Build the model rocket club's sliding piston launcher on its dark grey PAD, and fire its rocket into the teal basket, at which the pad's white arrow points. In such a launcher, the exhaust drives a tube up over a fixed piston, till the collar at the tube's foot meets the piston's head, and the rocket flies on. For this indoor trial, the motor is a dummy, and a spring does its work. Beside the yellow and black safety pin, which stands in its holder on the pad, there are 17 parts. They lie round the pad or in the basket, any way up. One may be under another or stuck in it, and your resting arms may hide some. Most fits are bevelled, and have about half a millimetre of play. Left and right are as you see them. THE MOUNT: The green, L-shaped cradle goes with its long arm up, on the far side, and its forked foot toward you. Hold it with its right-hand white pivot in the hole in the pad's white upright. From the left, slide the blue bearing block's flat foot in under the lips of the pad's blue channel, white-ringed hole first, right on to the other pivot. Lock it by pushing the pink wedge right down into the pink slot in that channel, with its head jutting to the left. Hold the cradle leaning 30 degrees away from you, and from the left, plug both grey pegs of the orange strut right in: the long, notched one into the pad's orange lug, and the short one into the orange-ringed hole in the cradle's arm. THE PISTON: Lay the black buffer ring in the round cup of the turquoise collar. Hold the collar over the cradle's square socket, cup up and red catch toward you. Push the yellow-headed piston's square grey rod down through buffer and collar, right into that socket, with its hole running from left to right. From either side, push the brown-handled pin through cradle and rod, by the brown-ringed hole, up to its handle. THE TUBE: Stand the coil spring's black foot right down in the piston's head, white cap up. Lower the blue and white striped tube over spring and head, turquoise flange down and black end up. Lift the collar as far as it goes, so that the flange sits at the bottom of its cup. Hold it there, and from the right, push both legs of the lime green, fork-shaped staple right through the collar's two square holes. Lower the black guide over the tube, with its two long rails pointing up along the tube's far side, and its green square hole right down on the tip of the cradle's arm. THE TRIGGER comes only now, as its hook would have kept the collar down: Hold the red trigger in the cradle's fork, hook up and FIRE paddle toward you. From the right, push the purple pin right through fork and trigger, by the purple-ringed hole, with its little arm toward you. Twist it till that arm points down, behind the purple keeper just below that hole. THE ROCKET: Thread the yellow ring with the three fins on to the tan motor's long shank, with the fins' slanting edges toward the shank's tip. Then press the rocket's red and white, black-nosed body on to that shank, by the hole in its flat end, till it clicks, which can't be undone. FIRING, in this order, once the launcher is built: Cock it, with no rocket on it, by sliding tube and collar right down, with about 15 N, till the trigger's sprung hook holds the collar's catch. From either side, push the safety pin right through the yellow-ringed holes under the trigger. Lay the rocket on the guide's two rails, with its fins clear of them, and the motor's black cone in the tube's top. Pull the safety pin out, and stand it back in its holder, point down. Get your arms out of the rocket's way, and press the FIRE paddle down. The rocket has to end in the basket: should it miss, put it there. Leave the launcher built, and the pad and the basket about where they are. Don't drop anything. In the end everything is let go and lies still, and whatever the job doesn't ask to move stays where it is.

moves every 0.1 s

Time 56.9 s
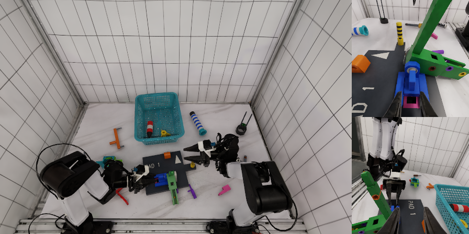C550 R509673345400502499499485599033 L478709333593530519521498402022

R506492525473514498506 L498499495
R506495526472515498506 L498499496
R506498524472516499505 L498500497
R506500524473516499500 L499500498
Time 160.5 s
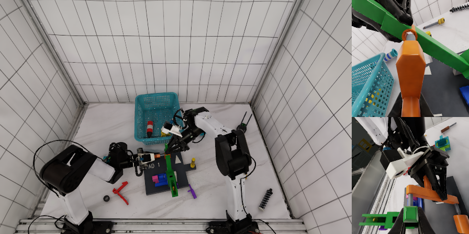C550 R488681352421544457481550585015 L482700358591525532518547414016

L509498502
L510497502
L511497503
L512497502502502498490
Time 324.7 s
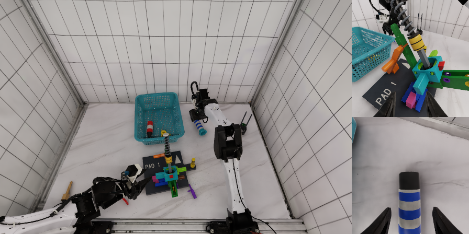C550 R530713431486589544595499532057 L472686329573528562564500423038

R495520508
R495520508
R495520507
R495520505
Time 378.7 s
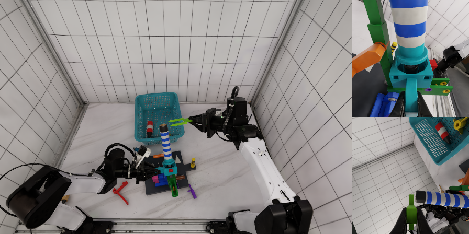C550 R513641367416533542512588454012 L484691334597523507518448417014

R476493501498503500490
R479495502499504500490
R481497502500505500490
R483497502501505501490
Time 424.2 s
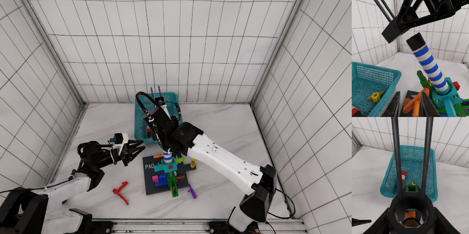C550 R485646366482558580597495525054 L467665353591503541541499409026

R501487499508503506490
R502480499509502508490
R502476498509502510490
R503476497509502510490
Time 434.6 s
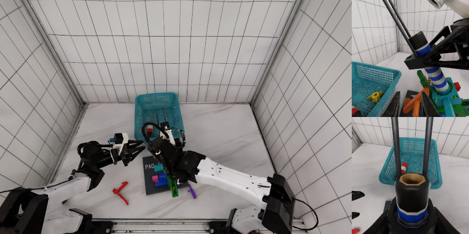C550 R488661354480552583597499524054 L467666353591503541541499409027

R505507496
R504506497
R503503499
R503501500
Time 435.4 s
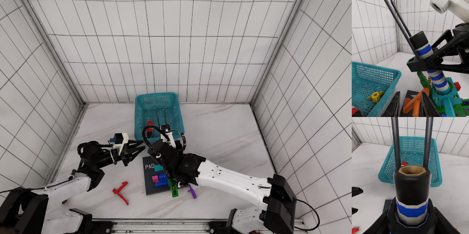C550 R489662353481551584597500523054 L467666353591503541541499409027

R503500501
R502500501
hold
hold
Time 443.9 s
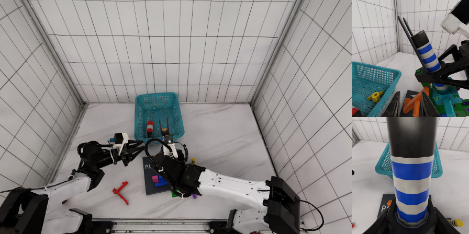C550 R491671348481549585598500522054 L467666353591503541541499409027

R502516495496498494490
R502516495496498494490
R502516495496498494490
R502516495496498494490
R502516495495498494490
R502516495495498494490
R502516495495498494490
R501510497497498496514 L503504486500500503500
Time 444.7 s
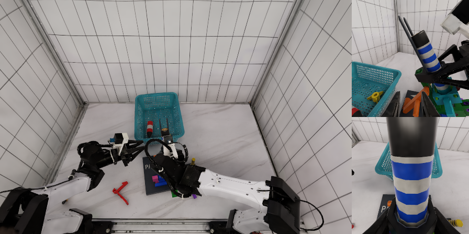C550 R491671348481549585598500522055 L467666353591503542542499409027

R500505498499499498514 L505508472501499507500
R499499500500500500511 L507512459501498511500
R499490506502502503500 L505511468501498509500
R500485503503503504500 L501523474499497512500
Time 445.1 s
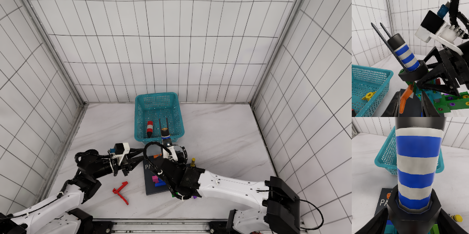C550 R491674346481552583597497524066 L470665341591506541540505409027

R501483498503502504500 L497536476496496516500
R502480494503502504500 L497542469496497519500
R504476491503503504500 L498540465496500521500
R506475489504505504500 L497547469493500524500
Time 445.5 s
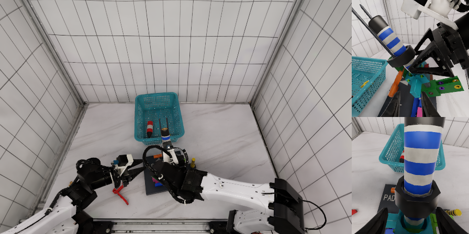C550 R491673342479553582596498527066 L470671333589517542541510409027

R506477494504505504500 L495544480492499521500
R505479502504506504500 L493542481490500522500
R505482508504506504500 L492538480490502523500
R502483510504506504500 L492533476490504525505
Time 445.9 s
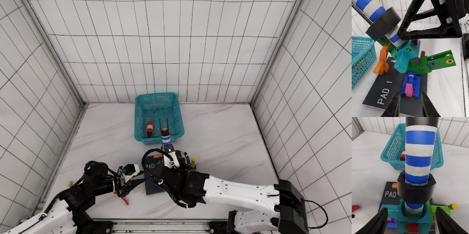C550 R492671338479553582596498527066 L469684326584539538538508408027

R501483510504505504500 L492526474491506525505
R501482510505505504500 L488522474491506525500
R500485509504504503500 L485522474491506526500
R500491506503503502500 L481522473490507527500
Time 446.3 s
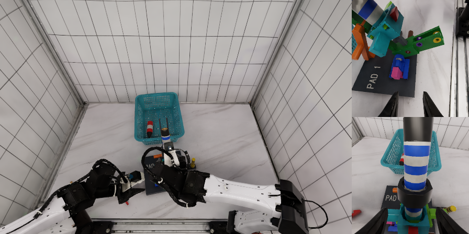C550 R492668339480551584597499524066 L467691317573563526528507404031

R500496504 L479519472490508527500
R500499503 L477516472490508526500
R499501502 L475512471491508526500
R499501501 L473509471491509526500
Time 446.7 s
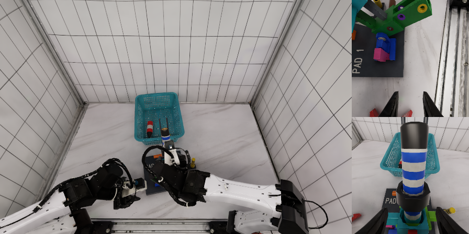C550 R492667340480549585597500523066 L462696309557581514519503402031

R499502500 L471507472491510526500
R499502500 L469504474492510526500
R499502500 L467502474493511527500
R499502500 L466499475494513526500
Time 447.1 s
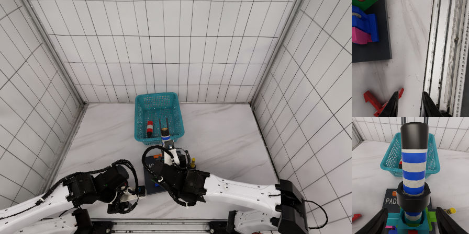C550 R492667340480549585597500523066 L457697303539592504511499401031

R499502500 L464497478494513526500
L464496481495515526500
L464494482496516525500
L467494485497519524500
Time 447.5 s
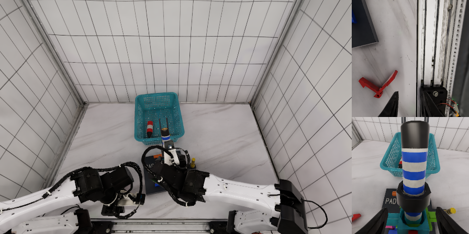C550 R492667340480549585597500523066 L449697298516599496499496400031

L468494489497520523500
L472497494498522521500
L476499498498523519500
L485506506500526515500
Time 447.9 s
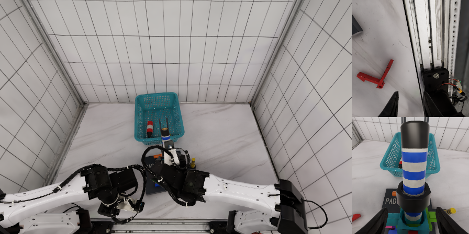C550 R492667340480549585597500523066 L443698297494600494479493403031

L492511513501528511500
L498516517502528506500
L502518518503526503500
L501518516503522502500
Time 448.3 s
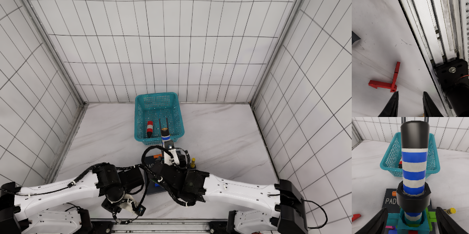C550 R492667340480549585597500523066 L444703302488599499456494410031

L499513510501516502500
L498511508501513502500
L496510507500512503500
L495511505500511504500
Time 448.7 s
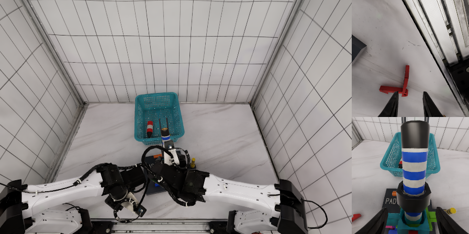C550 R492667340480549585597500523066 L446706306489599504446497416031

L494511504499510504500
L494510503499509504500
L493509502499508504500
L493509502499508504500
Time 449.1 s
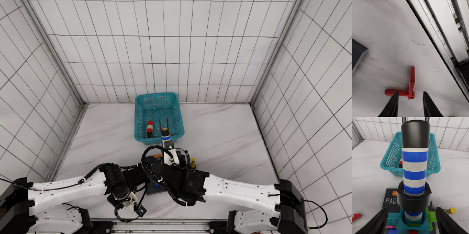C550 R492667340480549585597500523066 L447709309489599506440498420031

L493508500498507504500
L492506498498505504500
L492504496498504504500
L491502495497503504500
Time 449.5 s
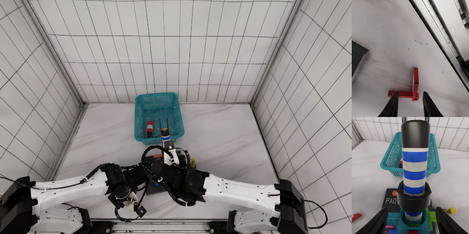C550 R492667340480549585597500523066 L447710310490599508437499423031

L491502495497502504500
L491502494497502504500
L491502494497501504500
L491501494497500504500
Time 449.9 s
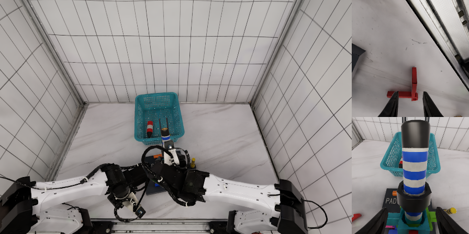C550 R492667340480549585597500523066 L446710310489599507436498424031

L494500496498500503500
L496500497
L498500499
hold
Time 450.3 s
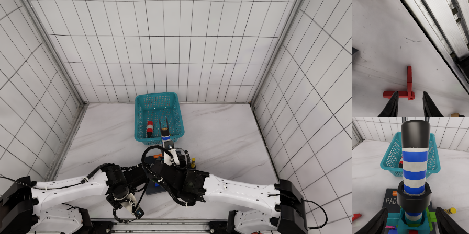C550 R492667340480549585597500523066 L445710309486599505436495424031

hold
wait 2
L500509501
L499515503
L499519504501500499500
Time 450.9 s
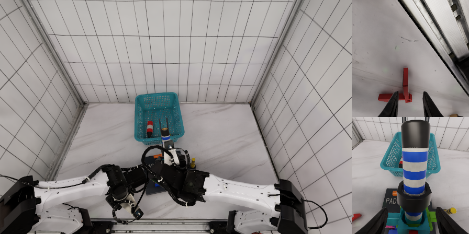C550 R492667340480549585597500523066 L443712308484599504436493424031

L504513506502500497500
L507511506503501496500
L508509507503500496500
L506511506503500497500
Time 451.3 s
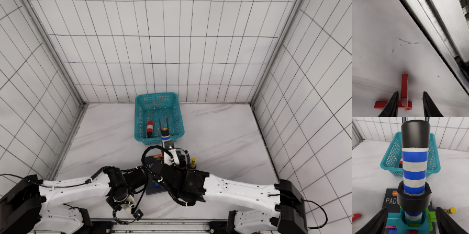C550 R492667340480549585597500523066 L442717308484599504436493423031

L505510505502500497500
L505507505503500497500
L505507506502500498500
L506508506502501498500
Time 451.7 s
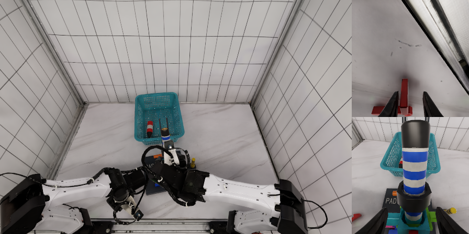C550 R492667340480549585597500523066 L442719308485599504436494423031

L505507505
L505505504502501498500
L505501505503500497500
L505500505503500498500
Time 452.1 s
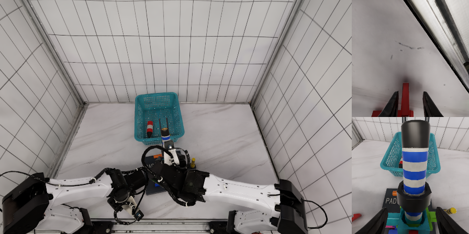C550 R492667340480549585597500523066 L442721309485599504436494424031

L504500504
L504500504
L504500503
L503500502
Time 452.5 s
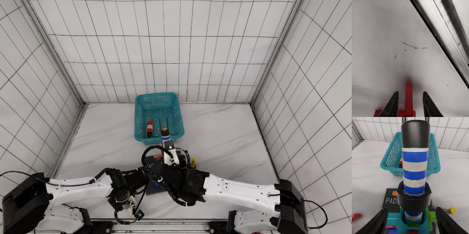C550 R492667340480549585597500523066 L443721310486599506436495424031

hold
hold
hold
hold
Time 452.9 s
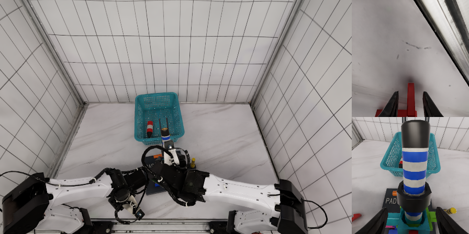C550 R492667340480549585597500523066 L443721310486599507436496424031

L500500500499500500469
L500500500499499500469
L500500499499500500488
L500500499499500500494
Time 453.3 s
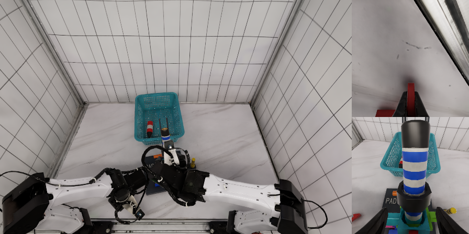C550 R492667340480549585597500523066 L443721310486599507436496424008

L500500499499500500494
L500500499499500500494
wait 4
R506503486495498497489 L500488499
R512505472490496494489 L500476499
R515505466488495493493 L501470500
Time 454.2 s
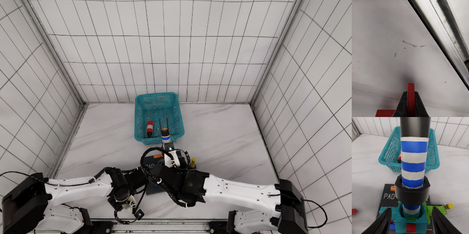C550 R493669337481554582597497524056 L443719310485599505436495424008

R525507471489495494489 L502475501
R537511480490496495489 L499485499
R546519485491496494494 L497493498
R537519488492497493500 L498495500
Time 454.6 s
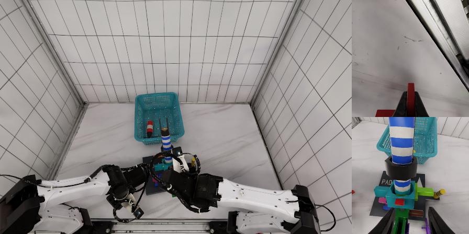C550 R502671331479561576596497528046 L443715309485599505436494424008

R534523490493496492492 L500495501
R532526491493495492492 L502495502
R539533490493494492495 L502495502
R531523491495494494500 L502496502
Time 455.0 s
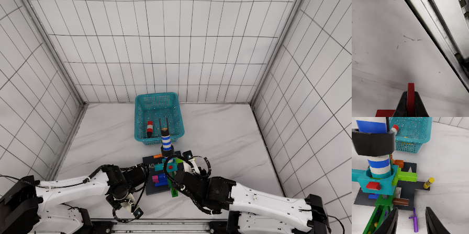C550 R513679329481567572595494530038 L443714309486599505436495424008

R525525489495493495500 L502498502
R522530487494493495500
R526538486492493494500
R519529489494494496500
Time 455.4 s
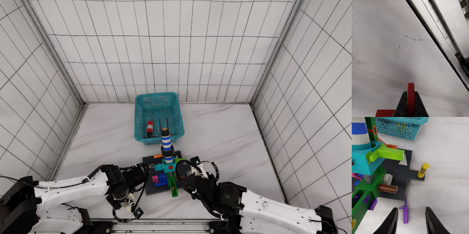C550 R521688326481571567594492535038 L443714310486599505436495424008

R512530487492494497500
R508535483491494497500
R507541481489494497500
R506532484491496499500
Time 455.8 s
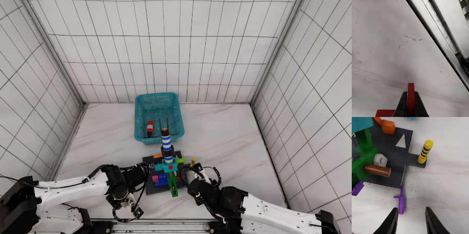C550 R524698322481578560592492539038 L443714310486599505436495424008

R499525485491498500500
R495520486492499501500
R494520486492501501500
R495520486492501500500
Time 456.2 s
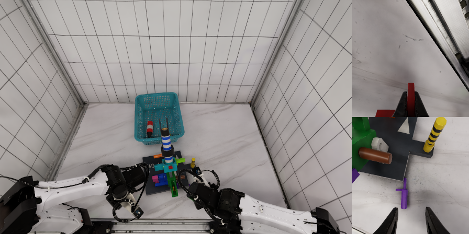C550 R524704318481582554591494540038 L443714310486599505436495424008

R496517488493501501500
R497513490494501501500
R498512491495501501500
R498511491495501501500
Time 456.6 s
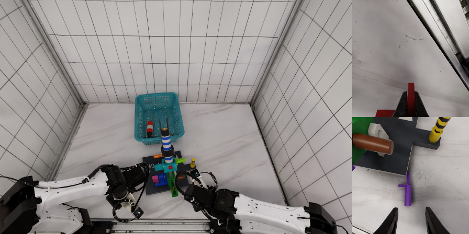C550 R523708316482585550592496539038 L443714310486599506436495424008

R498511491495501500500
R499512491495501500500
R499509492496500500500
R500507494
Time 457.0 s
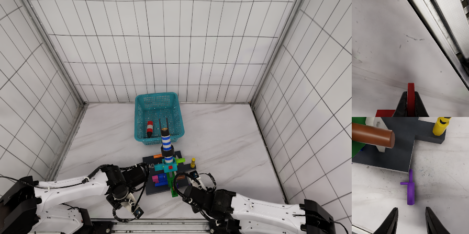C550 R522710315483586547592497538038 L443714310486599506436496424008

R501505495
R501504495
R502504495
R503504495
